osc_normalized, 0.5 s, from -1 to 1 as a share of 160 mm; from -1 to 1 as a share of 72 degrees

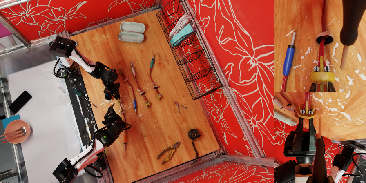R 176 -87 131, 16 87 -47, -90 -7 -43, 18. L 237 -9 55, 19 -76 -62, -90 11 -41, 14. Camera 246 -350 1400, 9 24 -97, 94 -33 1

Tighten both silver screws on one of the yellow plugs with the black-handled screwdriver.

[0.000, 0.002, 0.000, 0.002, 0.002, 0.001, 0.91, 0.002, 0.002, -0.002, 0.001, 0.000, 0.001, 1.00]
